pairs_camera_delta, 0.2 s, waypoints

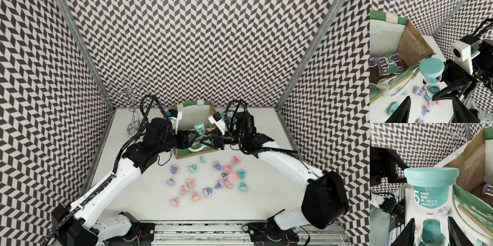R 81 70 753, -94 9 33, 28 -34 90, 38. L 24 47 705, 74 -19 65, 66 -2 -75, 56. Camera 883, -1 -63 -77

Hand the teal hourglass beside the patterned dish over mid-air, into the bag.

R: position x=-4 y=-11 z=-18 rotation rx=+4.1 ry=-3.7 rz=+0.3 grip=-20 | L: position x=-1 y=-11 z=-15 rotation rx=+4.0 ry=+1.6 rz=-2.1 grip=+1
